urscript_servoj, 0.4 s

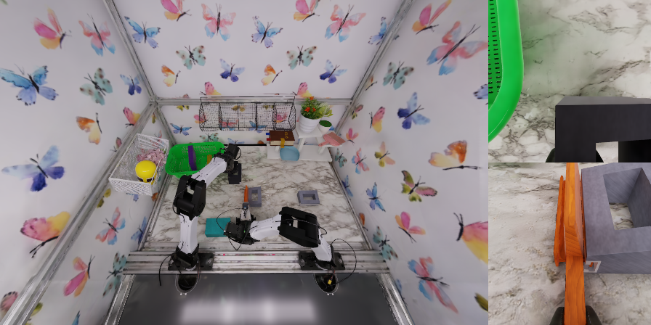R joints 76 123 66 -16 57 66, 229 42 16, 85 -5 -52, -2 -100 6, 12. L joints -23 118 97 -43 -11 -21, 466 139 115, 48 0 -88, -1 -100 -1, 20. Camera -124 59 888, 64 0 -77, 0 -100 0
servoj([1.3322, 2.1396, 1.1553, -0.2854, 1.0031, 1.1434]) # right
rq_move(223) # right
servoj([-0.3981, 2.0559, 1.6935, -0.7526, -0.1863, -0.3625]) # left
rq_move(201) # left

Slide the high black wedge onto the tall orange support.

servoj([1.4156, 2.1136, 1.1860, -0.4460, 1.0368, 1.3056]) # right
rq_move(255) # right
rq_move(255) # left
